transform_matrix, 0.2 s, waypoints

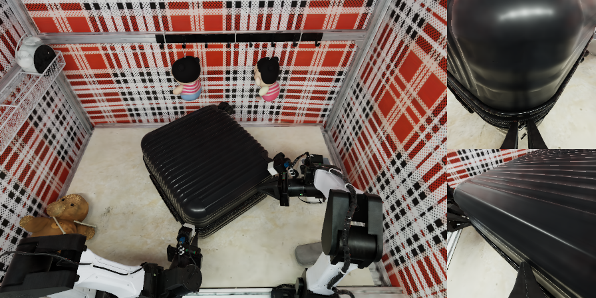R 303 -188 166, 16 94 -30, 96 -21 -16, 0. L 174 26 108, 92 -26 -29, -28 -96 0, 9. Camera -122 -67 885, 64 0 -77, -1 -100 -1
right matrix: 0.213 0.964 0.160 0.303 0.264 -0.215 0.940 -0.188 0.941 -0.158 -0.300 0.166; gripper: 0.000
left matrix: 0.276 -0.277 0.921 0.174 -0.083 -0.961 -0.264 0.026 0.958 -0.003 -0.288 0.108; gripper: 0.009

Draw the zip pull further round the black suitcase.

right matrix: 0.162 0.973 0.167 0.307 0.281 -0.207 0.937 -0.184 0.946 -0.105 -0.307 0.165
left matrix: 0.362 -0.346 0.866 0.182 -0.075 -0.936 -0.343 0.051 0.929 0.060 -0.365 0.107; gripper: 0.007
